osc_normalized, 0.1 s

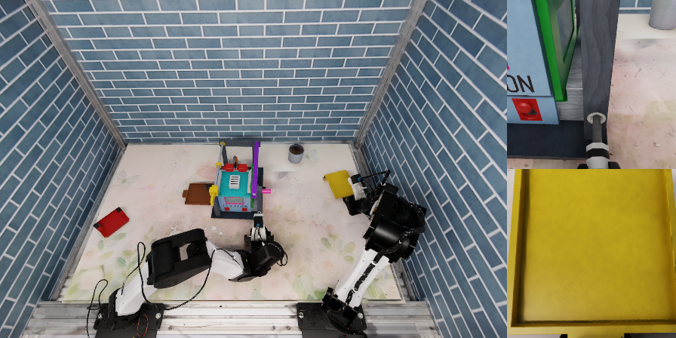R 413 -461 15, 72 21 -67, 28 -96 0, 29. L 295 -95 33, 97 -3 -24, -3 -100 2, 14. Camera -120 -86 875, 63 1 -78, 0 -100 -2

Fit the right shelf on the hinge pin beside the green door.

[0.000, 0.000, 0.000, 0.000, 0.000, 0.000, 1.00, -0.018, 0.000, -0.001, 0.000, 0.000, 0.000, 0.77]
